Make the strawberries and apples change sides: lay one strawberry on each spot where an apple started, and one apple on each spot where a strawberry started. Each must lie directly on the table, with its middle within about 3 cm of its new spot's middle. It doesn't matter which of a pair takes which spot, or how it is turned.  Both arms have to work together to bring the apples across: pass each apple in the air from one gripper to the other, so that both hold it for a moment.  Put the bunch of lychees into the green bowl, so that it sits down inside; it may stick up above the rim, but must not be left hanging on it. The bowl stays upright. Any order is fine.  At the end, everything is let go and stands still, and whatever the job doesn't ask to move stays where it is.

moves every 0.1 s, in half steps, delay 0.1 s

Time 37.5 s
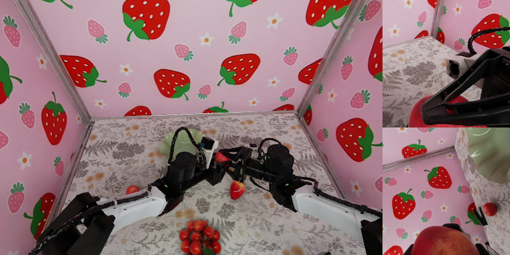C548 R524650350415519548503595468053 L529650349579520557561474425054

L496502505
R501502498498500499535 L496502505
R500502500498500499535 L496502505
R500502500498500499522
L509492489501506498490
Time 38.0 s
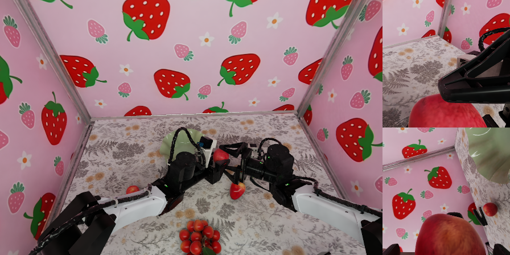C548 R524649350415519548503595468086 L527652352576522562565475429054

R501504498 L511488485502510496490
R501504498 L511488485502510496490
R512500483500494500500 L488486482499500497490
R523494467503488499500 L464484478495492496490
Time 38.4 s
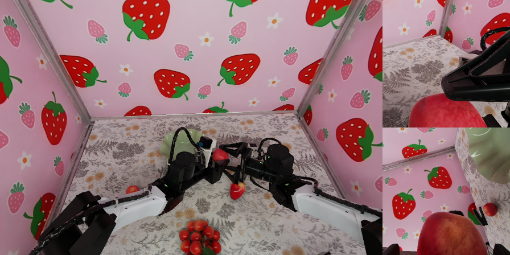C548 R524650350414520548503594467086 L527652352576522561565475429054

R550502446505486489500 L414502458479476504490
R570518430505488478500 L375516441463464510490
R564544410510482458494 L341540430446450518490
R552562398514476443494 L324568424433442523490
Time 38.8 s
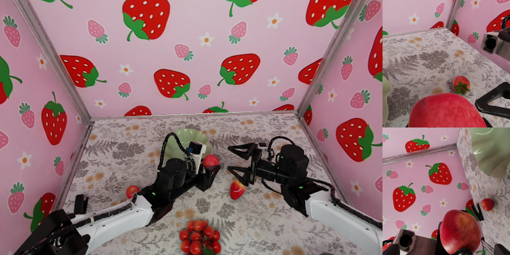C548 R532645345414520547508596474085 L516651344570529565572470437054

R523568392525466433491 L320588427426438524490
R507564396537460427494 L318596426424436523490
R489558401546454424491 L325592427426436520490
R481548404555450424493 L330586425429436517490
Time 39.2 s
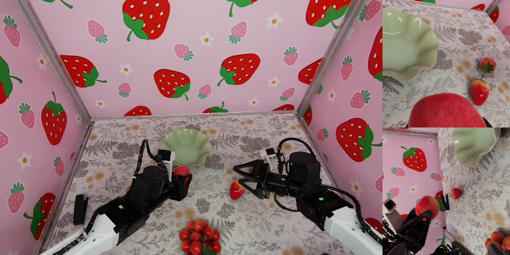C548 R535649328416539538542591499073 L487656334545555570588461475054

R482548411561448426491 L336580426429438512490
R485548419562448429495 L342572426431440507490
R488548427561446431495 L347562430434440497490
R490546434563446432500 L356552430439442490490
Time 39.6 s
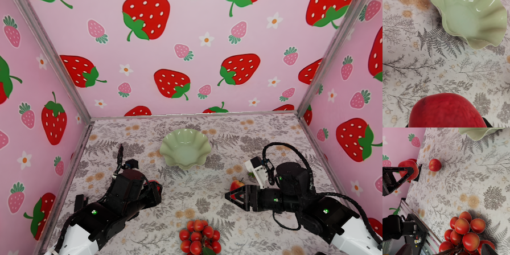C548 R529652315420553528560571537064 L465664327523574563592462512054

R492542440564444434500 L357550433441440485490
R493540442564444434500 L362550432442440483490
R489536441562442440500 L362552437445440482490
R484534436558442443500 L364554442446442483490
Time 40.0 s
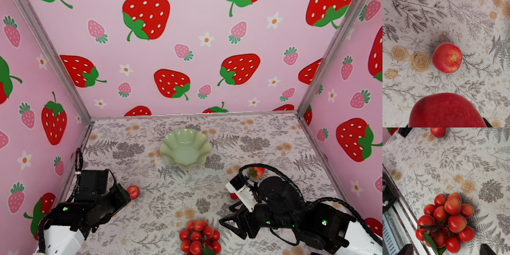C548 R524655302428566521556536575062 L437670321505588547575465557054

R484530443549448454500 L363562453453444483490
R486526452538458462500 L362566465459446484490
R498520479527478475500 L398580468465458485490
R507516499516492483500 L430590471470470484490
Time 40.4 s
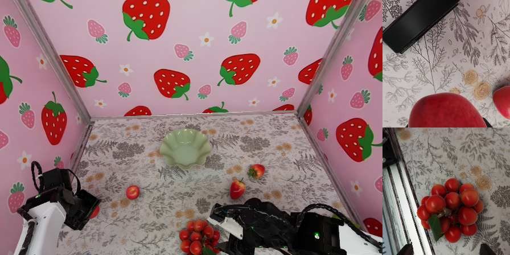C548 R519658290437576517532506595062 L409683315499597523540480589054

R512512507509500489500 L475578473479486488490
R510512507504502491500 L499568473484494491490
R508510506503502493500 L516552468486500492490
R507510503501502494500 L520544465484500491490
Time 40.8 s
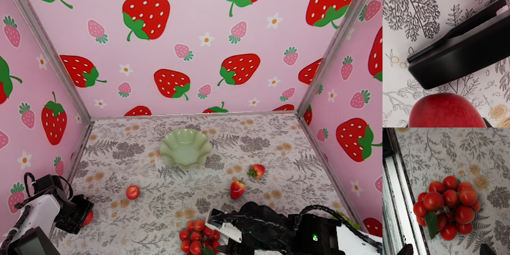C548 R519658290438577519531502595062 L405692313502599517534484593054

R505508502 L518532469486500492490
R504506502 L517522471488500493490
L514514473488500493490
L516512474488500493490
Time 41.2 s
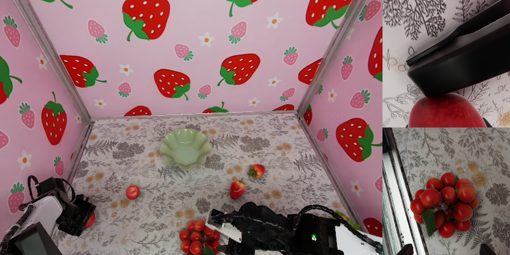C548 R520659290440578519532501595062 L406695313502599516534484593054

L517512472488500493490
L517512472488500493490
L516512474488500493527
L512510477492500494527
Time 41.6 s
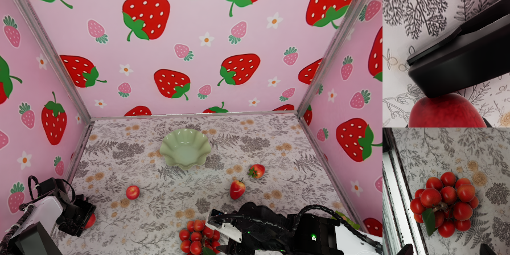C548 R520659290441578519532500595062 L406696312503599515534485593058

L509506484493500495518
L506502492
hold
hold
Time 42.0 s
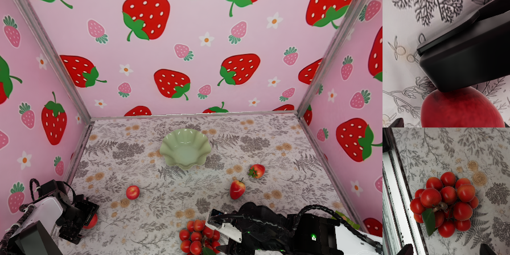C548 R520660290441578519532500595062 L408697310506599511533488593079

L499476502
L497452501
L501406494500502500506
L503366488498500499506
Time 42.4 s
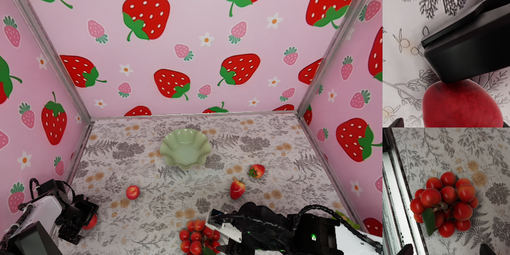C548 R520659290441578519532500595062 L408692309507599510534489593082

L500360491500500500509
L501376492500500500506
L506428485
L510466483
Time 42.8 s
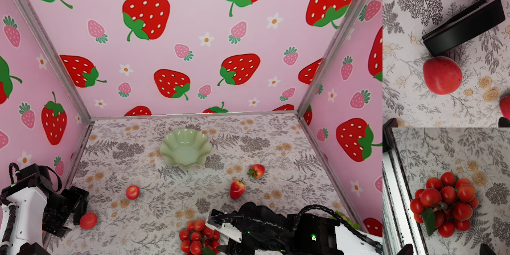C548 R520659290441578519532500595062 L406674311504599513534486593091

L509486484
L503488493
L500488500
L497488501
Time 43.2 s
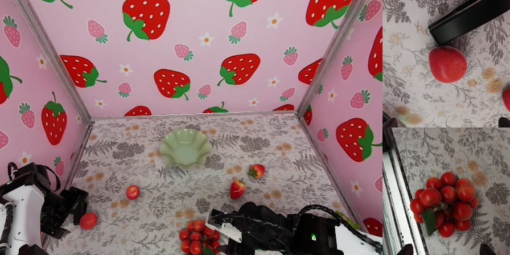C548 R520659290441578519532500595062 L407672309507599509534489593091

L497488503505498504500
L496490505
L496494505
L498498504
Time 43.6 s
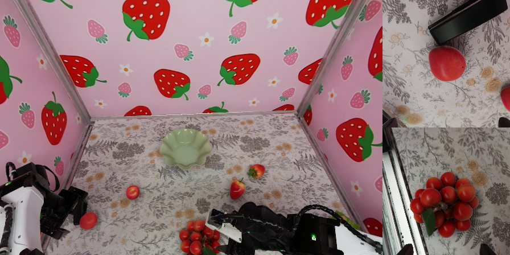C548 R520659290441578519532500595062 L407671309506599511534488593091

hold
hold
R469502510503500508492
R436506520507500518492
R426526524506500516484
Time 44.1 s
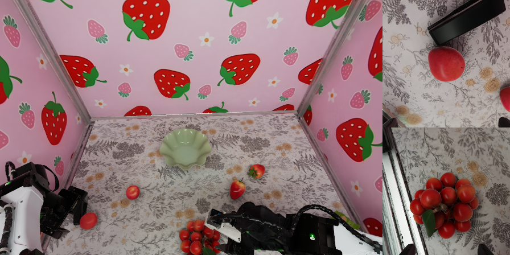C548 R519660291440578520532500595056 L407671309506599511534488593091

R433544523504500511487
R453558517501500503484
R465560511500500500490
R478552506499500497493
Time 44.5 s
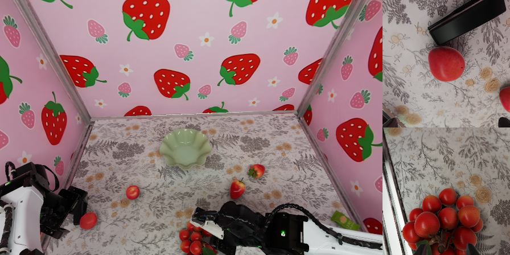C548 R509667294439577520532500595035 L407671309506599511533488593091

R488548503500500496500
R496534500
R501524498
R503516499500500500492
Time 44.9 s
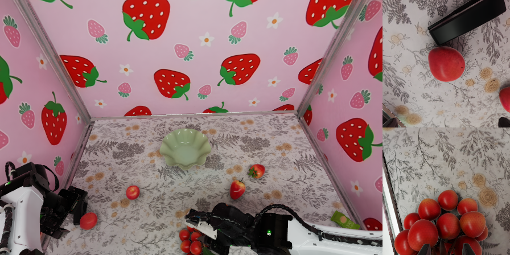C548 R507672295440578520532500595031 L407671309506599511533488593091

R505516498500500500492
R506518496499500497484
R508518497499500497486
R506514496499500497488
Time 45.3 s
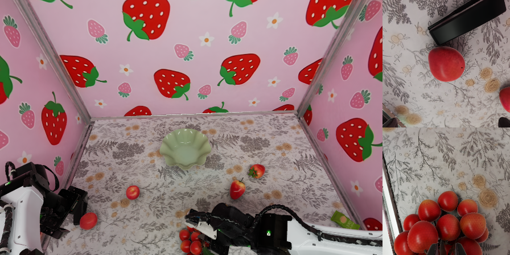C548 R506672295440577520532500595014 L407671309506599511533488593091

R505510498501500498492
R505510498499500497494
R505508498
R504506500
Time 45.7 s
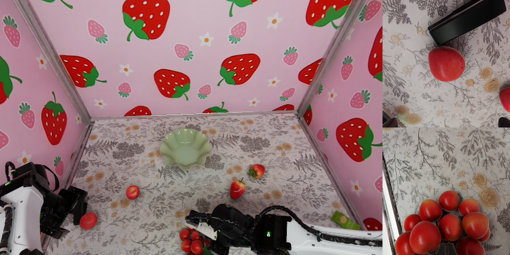C548 R507673295440577520531500595003 L407671309506599511533488593091

R504506500
R504506500
R504488500
R504470500
R504454500
R504438500
R500442500
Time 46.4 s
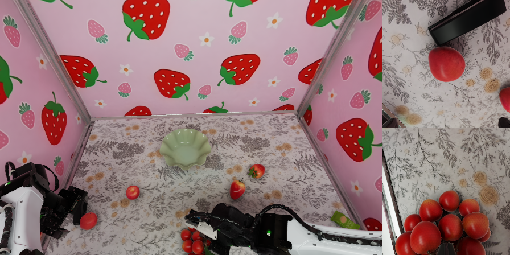C548 R507672295442579519531501595003 L407671309505599511533488593091

R497448503502500505499
R495460502503500508499
R492462503503500508499
R489460504504500511499
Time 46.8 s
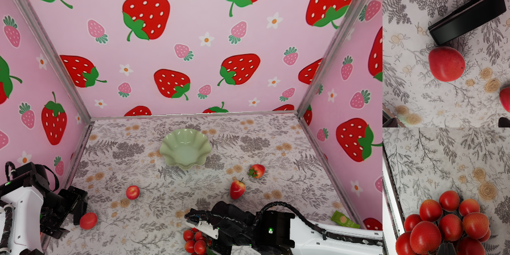C548 R508670294444581518531501595003 L407671309505599511533488593091

R489460506504500511499
R487462505504500511499
R489474504503500508499
R497490503
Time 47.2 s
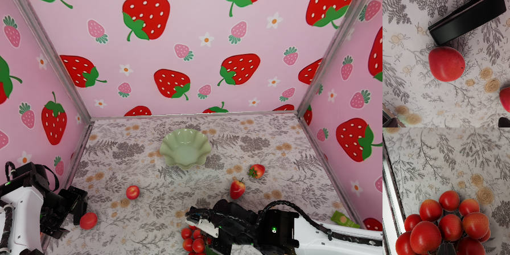C548 R507665295441578519531501595003 L407671309505599511533488593091

hold
hold
hold
R500500500500500500540
R500500500500500500540
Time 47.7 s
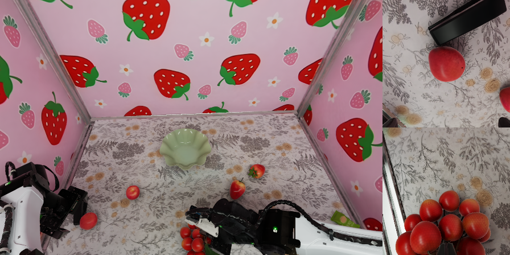C548 R507665295441578519531501595010 L407671309506599511533488593091

R500500500500500500540
R500500500500502500540
R500502500500500500540
R499500502500500500520
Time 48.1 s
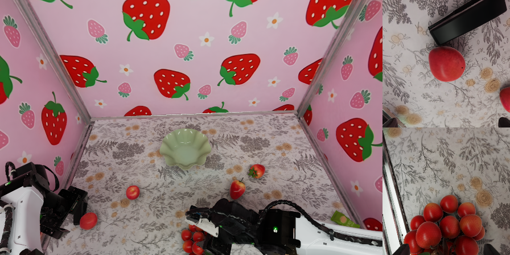C548 R507665295440578519531501595076 L407671309506599511533488593091

hold
hold
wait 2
R521484492499500497500
R544468484499500493500
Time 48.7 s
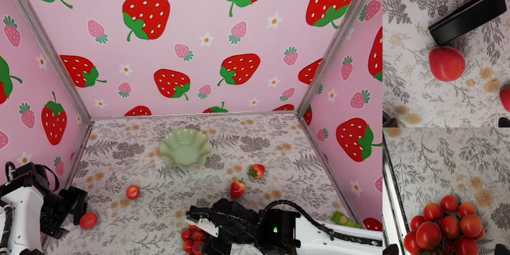C548 R507665295441578519531501595088 L407671309506599511533488593091

R552444481499500497500
R551432483500500500500
R538462488
R527494492497500492500
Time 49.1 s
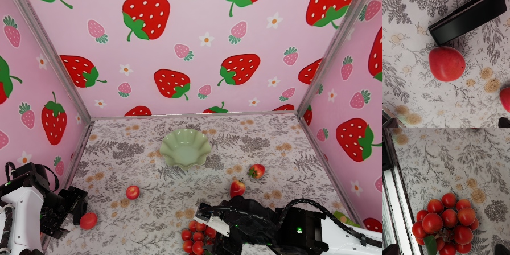C548 R512654293437575520531501595088 L407671309506599511533488593091

R518518493497500488500
R513520495496500489500
R509514495497500492500
R507512499499500493500
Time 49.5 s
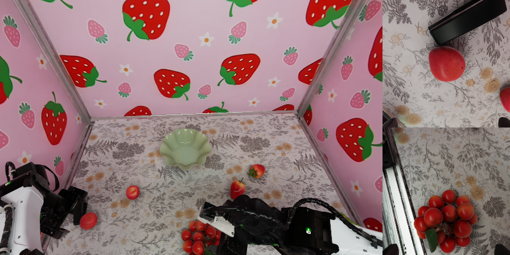C548 R515653292438576520531501595088 L407671309506599511533488593091

R505510498498500495500
R503508499
R502506501
hold
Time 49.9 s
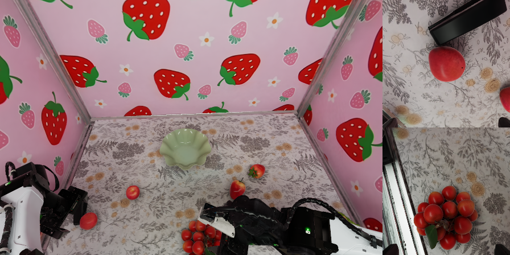C548 R515654292440578519531501595088 L407671309506599511533488593091

hold
hold
R484508506504502511492
R468514514508502521492
R467552516506502516484
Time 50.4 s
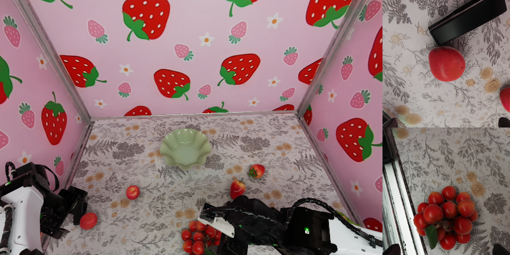C548 R515655292439577520531501595083 L407671309506599511533488593091

R469576517503502508484
R467574516503502503484
R465562515501502503484
R470542513501502503484
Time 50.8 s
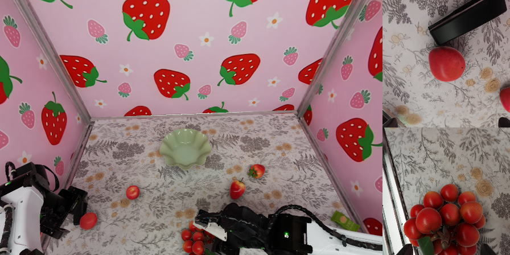C548 R511670293441579519531501595056 L407671309506599511533488593091

R477534512501502503484
R488522508501502503484
R493514506501502503487
R496504505503502503484
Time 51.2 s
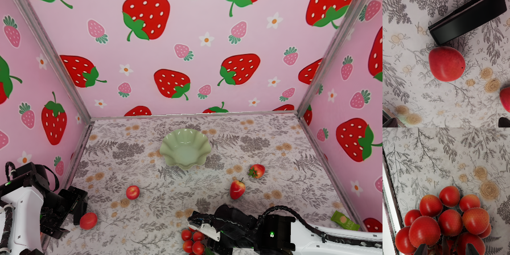C548 R509673294442579519531501595033 L407671309506599511533488593091

R498504504503502503484
R498506504501502503484
R500506504501502503488
R501504503501502503490
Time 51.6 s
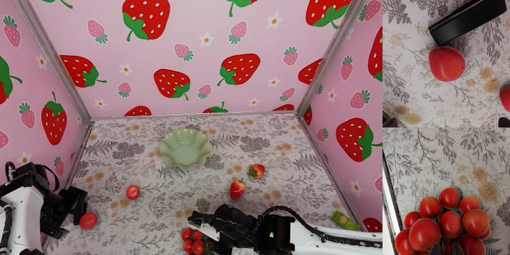C548 R509673294441578519532500595012 L407671309506599511533488593091

R501504503500502500493
R502502501500502500494
hold
hold
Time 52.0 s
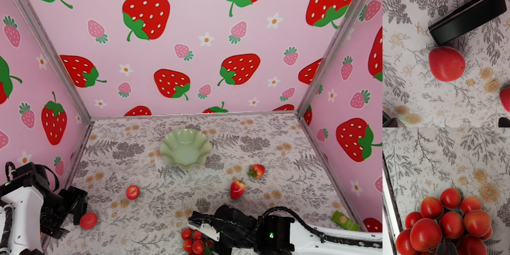C548 R508674294440578520532500595005 L407671309506599511533488593091

hold
R502484501
R502466501
R502450501
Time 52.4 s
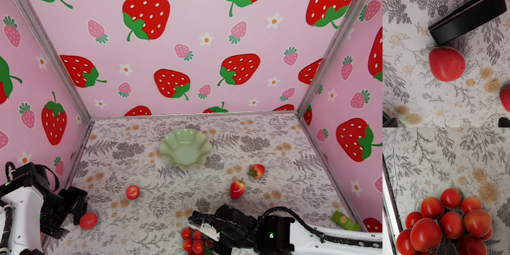C548 R509674295441578520532501595004 L407671309506599511533488593091

R502434501
R498440499
R499456497
R502474496
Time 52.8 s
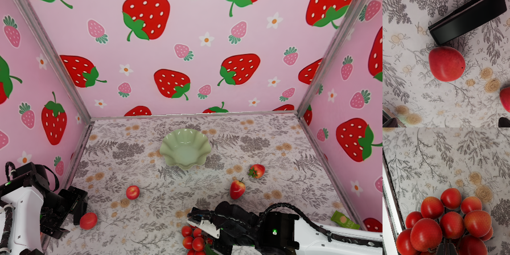C548 R509668295441578521533500594004 L407671309506599511533488593091

R502480496
R496476498
R495474498
R494474499
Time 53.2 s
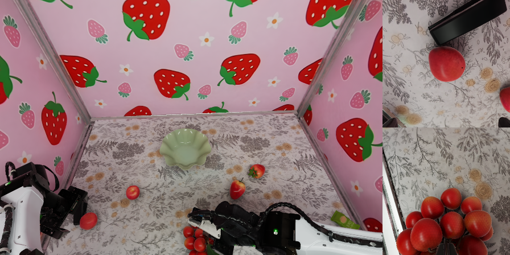C548 R509668295443579520533500594004 L407671309506599511533488593091

R494480499
R496490498
hold
hold
